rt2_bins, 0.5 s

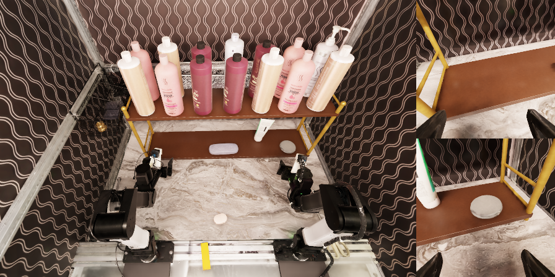R 361 -350 89, 94 -18 -30, -21 -97 -7, 92. L 386 285 121, 95 -17 -27, -19 -98 -8, 92. Camera -122 51 907, 63 1 -78, -1 -100 -2

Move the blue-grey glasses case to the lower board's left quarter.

0 128 128 128 128 128 128 0 143 91 124 136 141 80 0
